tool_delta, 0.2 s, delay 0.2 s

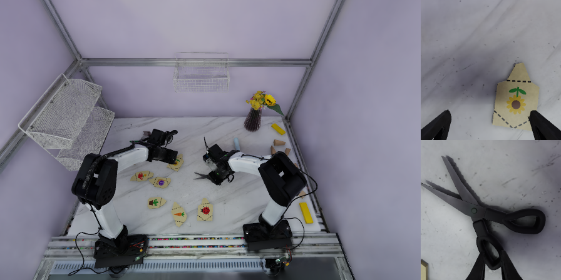R 36 871 443, -18 97 16, 75 3 67, 16. L -222 842 557, 11 88 46, 96 3 -29, 88. Camera 904, 0 79 62, 100 0 0

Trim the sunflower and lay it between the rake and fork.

R513488485506527485499 L499532511494482509499
